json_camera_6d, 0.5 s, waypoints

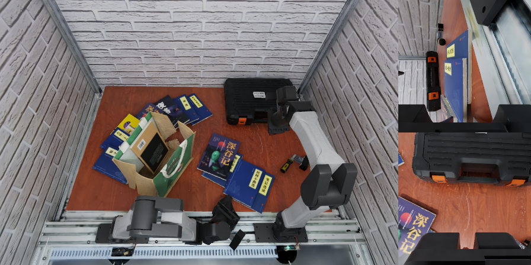R 300 6 902, -3 13 99, 100 -3 3, 0. L 115 279 896, 67 -34 66, -20 78 60, 32. Camera 928, 1 -54 -84
{"right": {"position": [0.300, 0.006, 0.902], "rotation": [-0.035, -0.991, 0.126, 0.999, -0.032, 0.032], "gripper": 0.000}, "left": {"position": [0.115, 0.279, 0.896], "rotation": [0.717, 0.528, -0.454, -0.195, 0.778, 0.597], "gripper": 0.032}}

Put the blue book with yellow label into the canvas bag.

{"right": {"position": [0.300, 0.006, 0.902], "rotation": [-0.036, -0.992, 0.124, 0.999, -0.032, 0.032], "gripper": 0.000}, "left": {"position": [0.119, 0.278, 0.899], "rotation": [0.712, 0.528, -0.463, -0.185, 0.777, 0.602], "gripper": 0.032}}
